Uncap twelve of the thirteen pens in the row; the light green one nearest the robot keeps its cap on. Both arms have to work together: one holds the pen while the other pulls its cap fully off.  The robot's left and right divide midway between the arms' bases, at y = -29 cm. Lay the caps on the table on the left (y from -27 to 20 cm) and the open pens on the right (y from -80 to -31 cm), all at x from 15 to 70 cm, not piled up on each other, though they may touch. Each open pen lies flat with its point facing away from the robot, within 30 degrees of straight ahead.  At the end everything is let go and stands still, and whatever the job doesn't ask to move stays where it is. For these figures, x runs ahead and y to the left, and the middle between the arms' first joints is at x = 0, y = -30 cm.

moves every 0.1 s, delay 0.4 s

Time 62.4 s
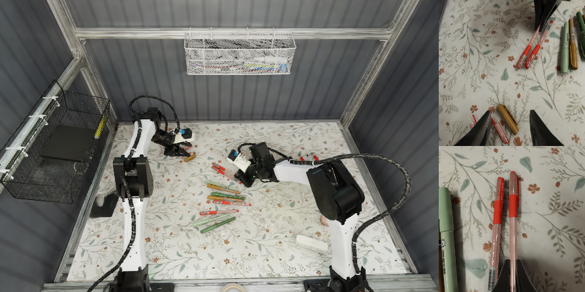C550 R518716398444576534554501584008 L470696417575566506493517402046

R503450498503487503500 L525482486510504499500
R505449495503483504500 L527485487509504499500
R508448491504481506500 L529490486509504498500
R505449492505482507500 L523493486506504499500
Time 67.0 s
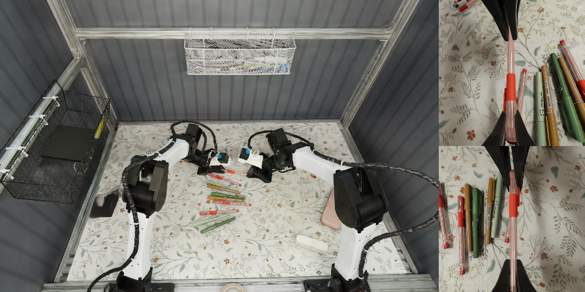C550 R529699388439578513524502597008 L505701394576565498477523405011

R522507494494505491493 L478501511501494507490
R530510492492506489493 L470501515501492510490
R536511491490508486493 L463502519502490512490
R543513489489509483493 L456502522503488514490
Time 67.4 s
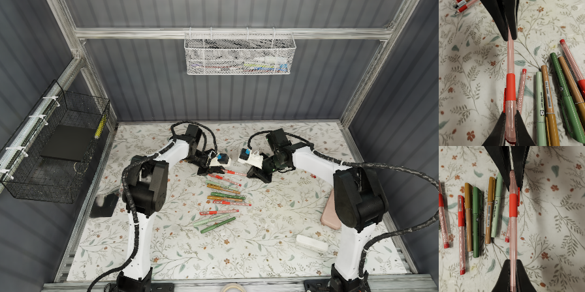C550 R529700388439578513524503597008 L505702394576565498477524406011

R550508488489509484493 L449497525503489512490
R557504486490509484493 L442494526503489512490
R570506492492516485493 L433496529501483510490
R575507498494522488493 L432500527497478506490
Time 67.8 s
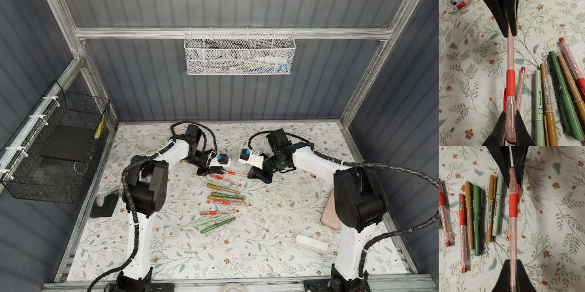C550 R529700387440579512524504597008 L504702394575567498477523405011

R543498501501515495493 L462500512496484502490
R531491509505515499493 L479501505494486499490
R529488517508518501493 L482500506494484497490
R525487517508516502493 L482499507495486497490
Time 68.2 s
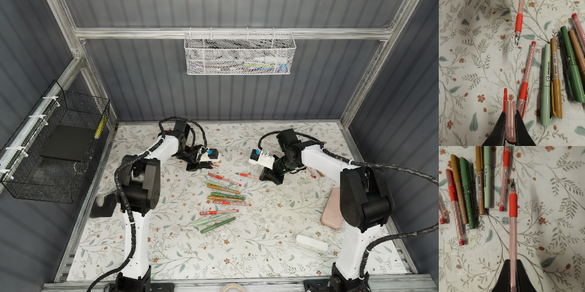C550 R548704386452587511539510591008 L486701403569572510490523403011

R532487521509519502493 L476498510495483496490
R532486523510520502493 L473497514495481495490
R526487519509516502493 L479496510496484496490
R530486522510518502493 L477497511495483495490
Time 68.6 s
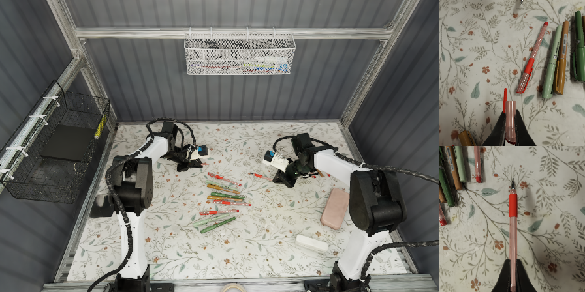C550 R558706386455587519553509584008 L480704403568572514503517401011

R533486524510520502493 L476498512495482494490
R527486520509517501493 L480497510496484495490
R531486522510519501493 L478501511496483494490
R533486523511520501493 L479504511495481493490
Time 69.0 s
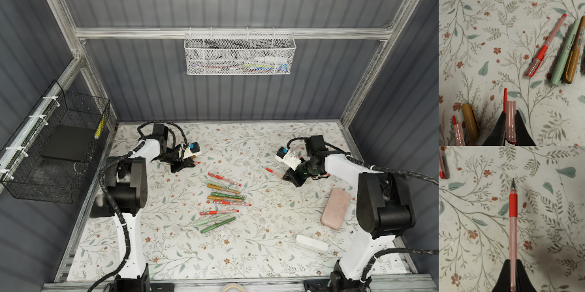C550 R568707391458586530567507574008 L473705406567571521519512402011

R528485520510517501493 L483502510497485494490
R533487523510519501493 L486508510497485494490
R534489525511521501493 L489512510497485495490
R528490521510517501493 L492511508498487495490
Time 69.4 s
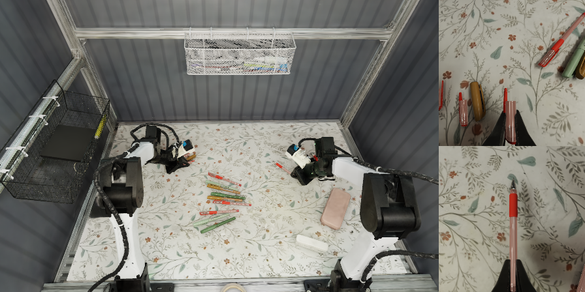C550 R577708394464584540579505561008 L466707407565570528535505406011

R525501519510518501493 L493511508499491497490
R520511519510518501493 L493511509501494498490
R514516515508514501493 L494509508501496499490
R511515515506510500493 L495511505500497500490
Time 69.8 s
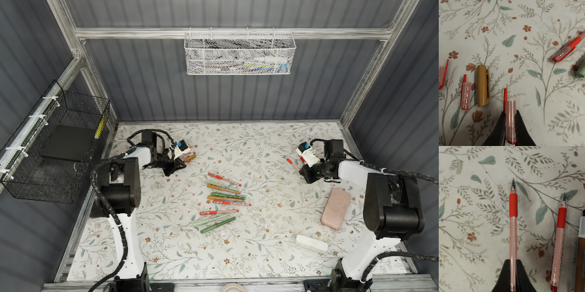C550 R588709398471582550589504545008 L463712408564569533547499412011

R508503515507506500493 L496510503499497500516
R507498511506504499493 L496511502498498500516
R505497507504503499514 L496496500498501500513
R504497506503503499512 L497481499499504500500
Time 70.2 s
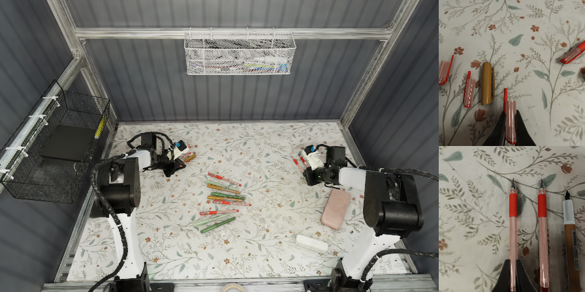C550 R591715400477579556594504534008 L463712410564567537550500413011

R504498505502503499509 L498478499500505500500
R499483505502500499500 L500475499503510500500
R494469503502498499500 L503475495504515500500
R490458502502496500500 L504474494505517500500
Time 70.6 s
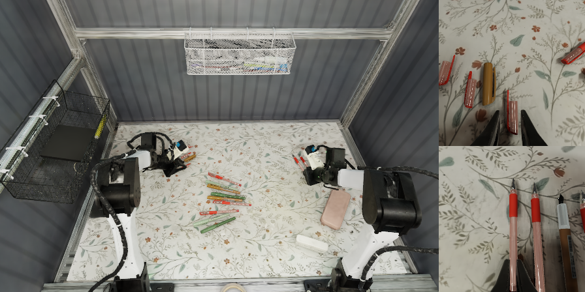C550 R592716401478578559595502532019 L462711409564568536550499413026

R477457502503492499500 L507477491505518500521
R463462501504489499500 L509484485503519500520
R454474497503486500500 L510489483502519500511
R451483494501486500500 L512491482503520500500
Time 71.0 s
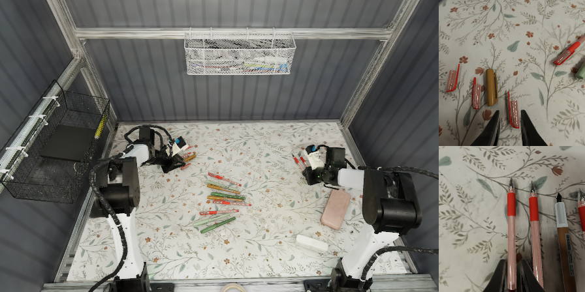C550 R592713401479579558595503531019 L462704411566567533540505409026

R453484495502486500500 L514495481502520499500
R453483497503486500500 L515498480501520499500
R452482498504486500500 L517499479501520499500
R451482500505486500500 L518498478502521499500
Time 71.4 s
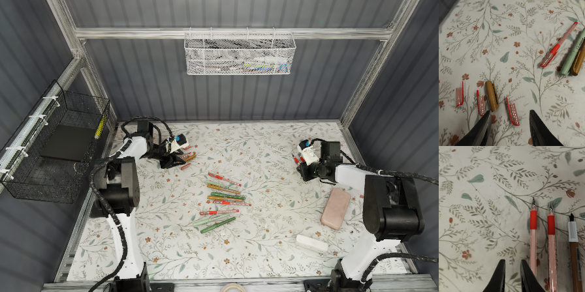C550 R581708400473578556591502541019 L464697408570567526524512404045

R453483500505486500500 L518497479502520499500
R452485499504486500500 L513499484500515498500
R452487499504486500500 L509501489498509498500
R452491499503486500500 L506504492496505497500
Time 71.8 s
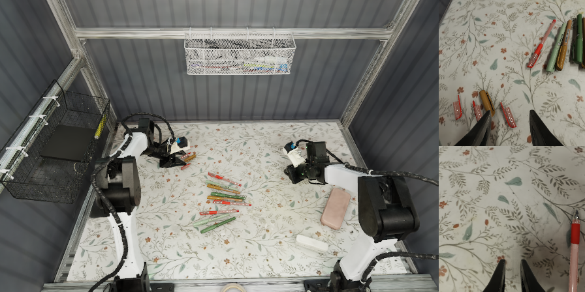C550 R567707398466578552585503552019 L467695404572567517506518402045

R452493497502485500500 L505504494496503497500
R452493497502485500500 L504503495496502497500
R452492497502486500500 L504502496497502497500
R450492495502485500500 L504502497497501498500
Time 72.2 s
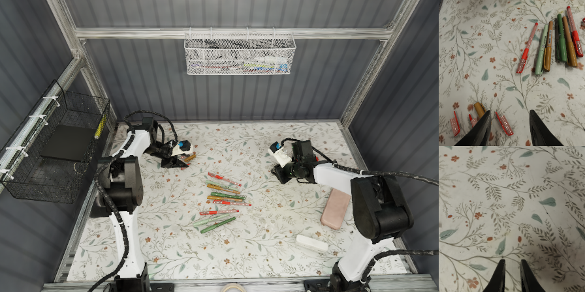C550 R553705397459577549578502563019 L469694401573567511495521402045

R449493494502485500500 L503501498
R452494494502485500500 L502500499
R466494496501489500500
R471497496501490501500
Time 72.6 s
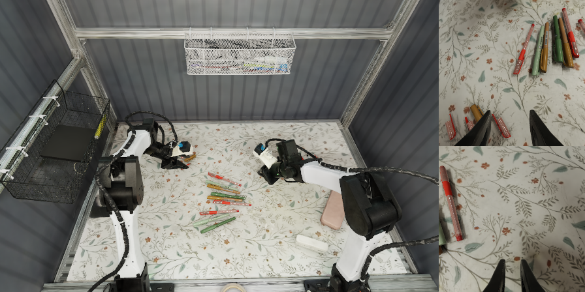C550 R539706396454577544569501572019 L470695401575566508494519402045

R474499497501490501500
R472501496501490501500
R472499496502490501500
R475497496502491502500
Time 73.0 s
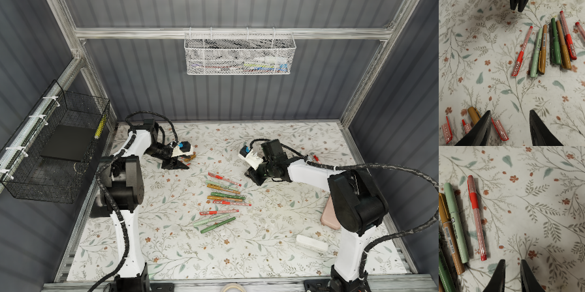C550 R528706395450577539562500579019 L470695400575566507494518402045

R480493499503492502500
R484494501503494502500
R485495501503494502500
R485497501503495502500
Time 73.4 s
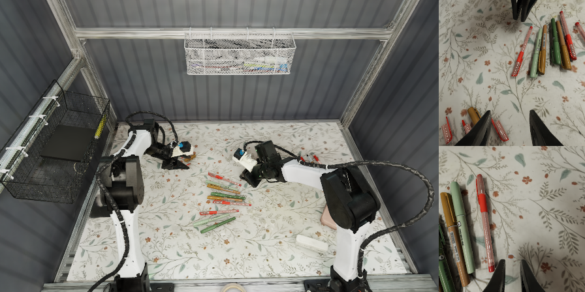C550 R523710394448578535557501582019 L470695400575566507494518402045

R485499501503495502500
R485499501503495503500
R486497501503495503500
R487495500503495502500
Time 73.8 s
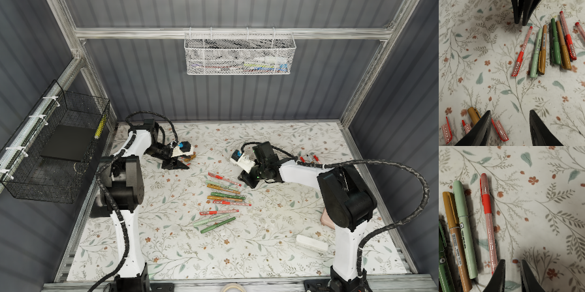C550 R522711393448579534556501583019 L470695400575566507494518402045

R488493499503495502500
R489493499503495502500
R489493499503496502500
R489493499502496502500
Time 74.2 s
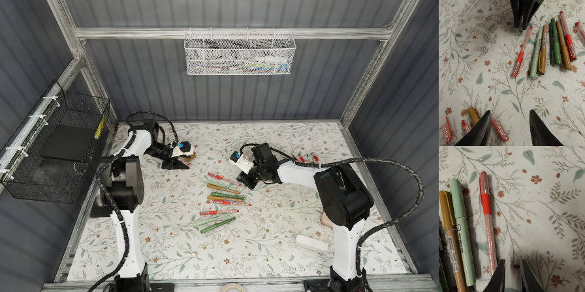C550 R521713394448578534555501583019 L470695400575566507494518402045

R491494499502496502500
R494495500501497501500
R497496502
R498497502
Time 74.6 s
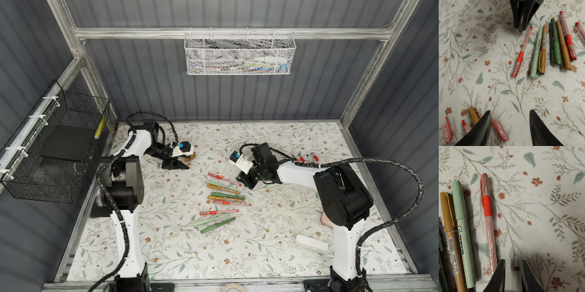C550 R520712394447577534554500584019 L470695400575566507494518402045

hold
R501502499
R501502499
R501502499
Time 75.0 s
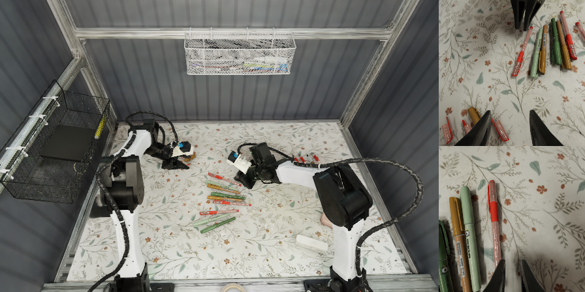C550 R518711394445576534552499586019 L470695400575566507494518402045

hold
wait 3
R499498496500498500500
R498496493500495500500
R497495491501494500500
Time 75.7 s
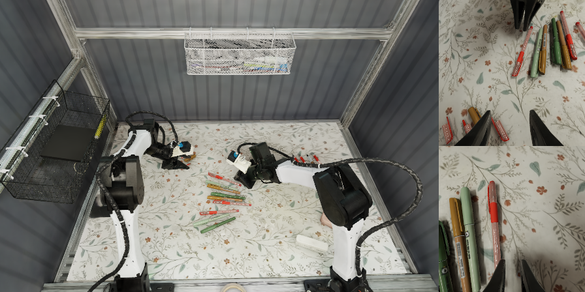C550 R518711394445577533552500586019 L470695400575566507494518402045

R496492490501493500500
R497492492501495501500
R497494493501494501500
R498496494502494501500
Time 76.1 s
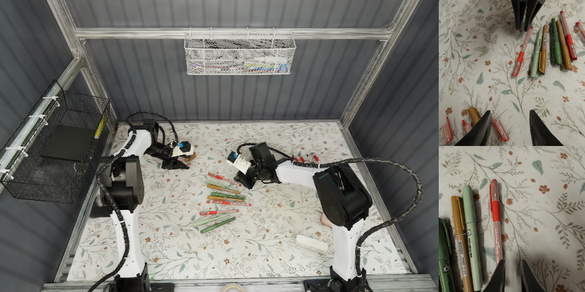C550 R518712392445577531549500587019 L470695400575566507494518402045

R498497494502494501500
R499498495501495501500
R500498496501497501500
R500498497
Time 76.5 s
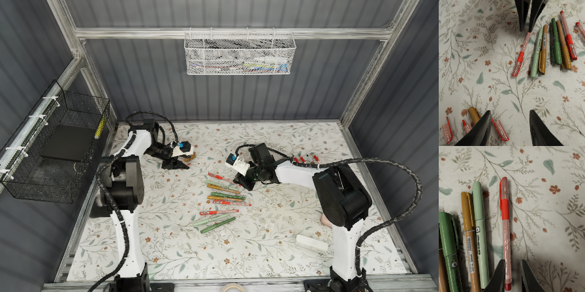C550 R517712391443577528544500590019 L470695400575566507494518402045

R501499497
R501499497
R501499497
R502499498
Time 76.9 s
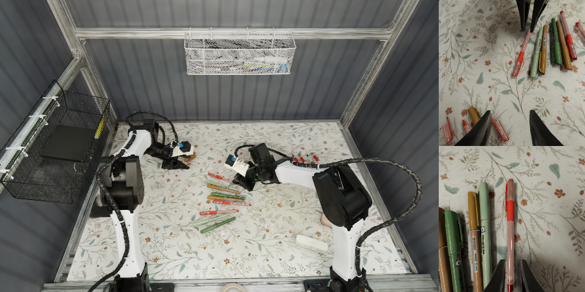C550 R516712390442577527541499591019 L470695400575566507494518402045

R501498498
R501497500
R500495501
R500495501
R500495502
R500495502
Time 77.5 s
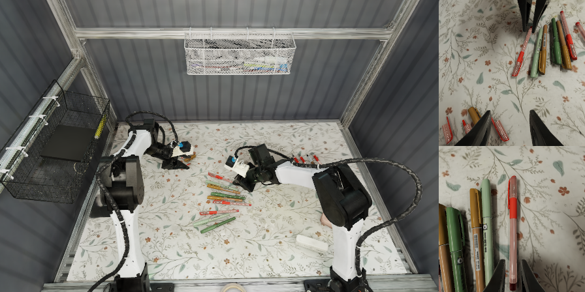C550 R516713389442577526541500591019 L470695400575566507494518402045

R500495502
R500497501
hold
hold
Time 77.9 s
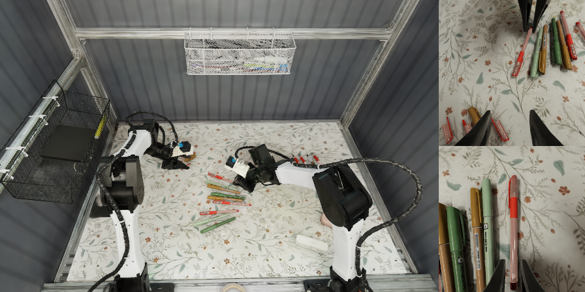C550 R516712389441577526541500591019 L470695400575566507494518402045

hold
hold
R501504500499500499507
R500507500498500499507
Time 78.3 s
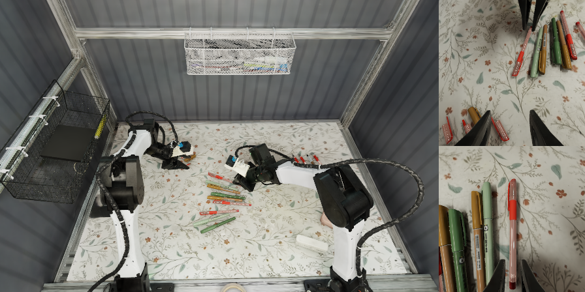C550 R516711389441576527541499591019 L470695400575566507494518402045

R500511500
R500514500497500498500
R500518500496500498495
R500521500496500497495
R500521500496500497494
R500517500497500498494
